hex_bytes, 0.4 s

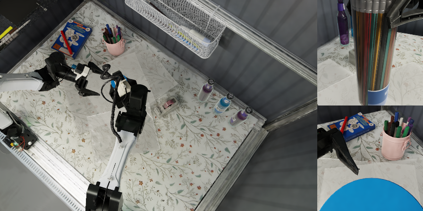R -153 878 358, -45 41 79, 87 2 49, 59. L -246 945 386, 95 14 -27, -27 -2 -96, 90. Camera 1120, 0 96 29, 100 0 0

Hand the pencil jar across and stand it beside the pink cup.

8057F87F8800800800CE38228088A88088497D8072
